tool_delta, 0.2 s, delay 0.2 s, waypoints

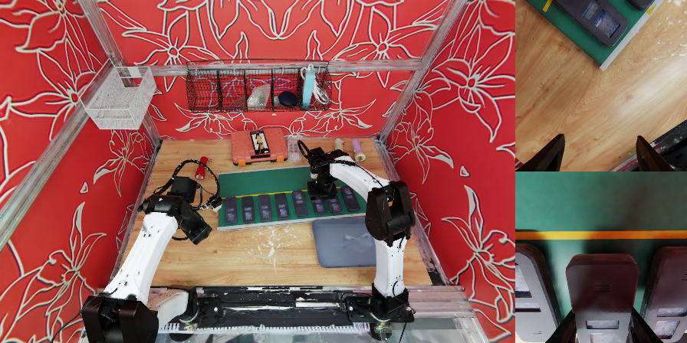R 225 808 474, 0 100 -1, 100 0 9, 48. L -209 724 319, 8 98 20, 70 9 -71, 66. Camera 864, -2 79 61, 100 2 0

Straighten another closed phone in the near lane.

R502499510500501499456 L499500500500499501501
